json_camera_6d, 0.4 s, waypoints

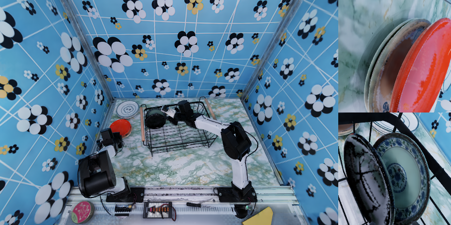R -17 23 932, -72 -3 69, 36 -86 35, 30. L -339 163 940, -9 -14 99, -12 -98 -15, 5. Camera 882, -1 -64 -77
{"right": {"position": [-0.017, 0.023, 0.932], "rotation": [-0.586, -0.502, -0.636, 0.363, -0.864, 0.348], "gripper": 0.030}, "left": {"position": [-0.339, 0.163, 0.940], "rotation": [-0.988, 0.134, -0.072, -0.122, -0.981, -0.154], "gripper": 0.005}}

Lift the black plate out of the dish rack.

{"right": {"position": [-0.040, 0.029, 0.958], "rotation": [-0.596, -0.512, -0.619, 0.353, -0.859, 0.371], "gripper": 0.030}, "left": {"position": [-0.337, 0.173, 0.956], "rotation": [-0.994, 0.105, -0.044, -0.096, -0.982, -0.160], "gripper": 0.000}}
